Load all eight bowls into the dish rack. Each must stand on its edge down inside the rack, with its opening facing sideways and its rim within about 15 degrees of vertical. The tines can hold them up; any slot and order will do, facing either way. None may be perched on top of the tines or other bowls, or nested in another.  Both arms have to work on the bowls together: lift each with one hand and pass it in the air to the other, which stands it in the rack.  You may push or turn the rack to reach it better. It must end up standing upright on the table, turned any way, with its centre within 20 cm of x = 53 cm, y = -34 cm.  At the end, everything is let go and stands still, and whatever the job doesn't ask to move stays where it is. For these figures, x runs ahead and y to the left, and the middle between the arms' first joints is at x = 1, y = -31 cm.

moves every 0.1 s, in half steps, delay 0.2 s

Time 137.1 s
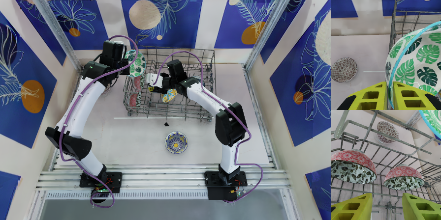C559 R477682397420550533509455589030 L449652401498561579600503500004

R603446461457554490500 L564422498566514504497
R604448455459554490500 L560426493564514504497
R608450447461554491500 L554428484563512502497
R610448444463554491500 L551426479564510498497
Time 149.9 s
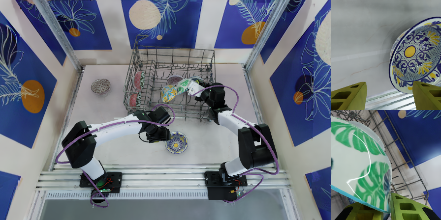C559 R536688405460524588549424543006 L495720336533594499594467500045

R511540494503502493496 L524524515505500495500
R510576488493502482496 L526538513505500495500
R507600485482502474496 L525548509503500496500
R496570497484500475496 L514546503
R488540508492498480496 L508542500500500502500
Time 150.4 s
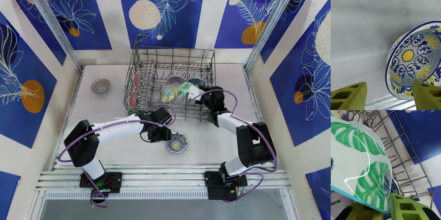C559 R537696403461528588545423545006 L497722337534594500594466500045

R482520509494496487496 L506532499
R478508510496496489496 L504528499
R482502507495496493496 L502522500
R485498505497498495496 L500520500
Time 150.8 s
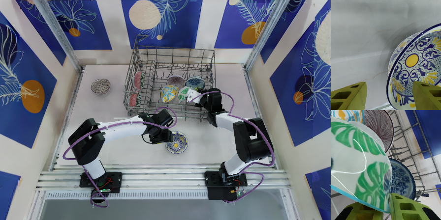C559 R538703404464535586539421548006 L498727336533594499594467500045

R487498504 L500516500
R487498504 L500518500
R487498504 L498518500
R487498504 L498518500
